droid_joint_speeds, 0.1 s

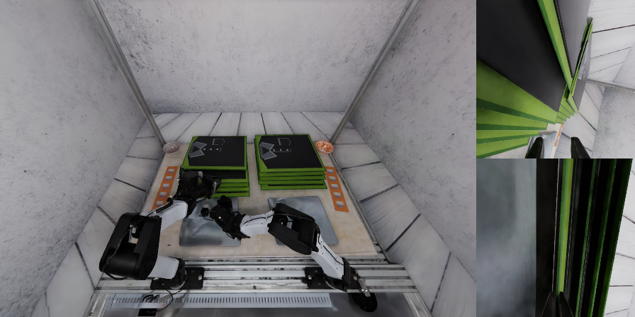R joints 67 133 77 22 48 -61, 334 142 38, 91 21 -36, 35 6 93, 4. L joints -10 87 35 24 30 -79, 382 157 127, 67 -62 -40, 34 -23 91, 21. Camera -59 61 801, 66 0 -75, 0 -100 -1

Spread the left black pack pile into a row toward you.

[0.00, 0.00, 0.00, 0.00, 0.00, 0.00, 1.00, 0.01, 0.27, -0.09, 0.36, 0.01, 0.00, 0.77]
